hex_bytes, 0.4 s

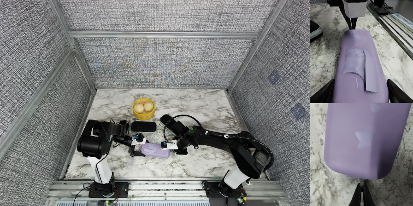R 123 849 324, -31 95 -1, -7 -1 100, 4. L -55 840 334, 88 43 -21, -23 0 -97, 82. Camera 877, 0 77 64, 100 0 0

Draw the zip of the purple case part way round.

8196CE8046D380FB55FFF800800800800800800575
